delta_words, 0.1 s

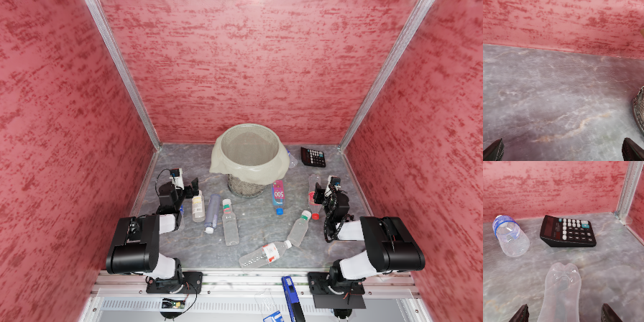R 389 763 489, 12 24 96, 99 1 -12, 51. L -245 756 510, 10 30 95, 99 -14 -7, 90. Camera 882, 1 77 64, 100 -1 0

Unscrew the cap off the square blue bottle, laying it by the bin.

R left 19 up 2 near 10 tipnear 7 tipleft 1 close 2 L right 20 up 45 near 4 tipaway 1 cw 7 tipright 2
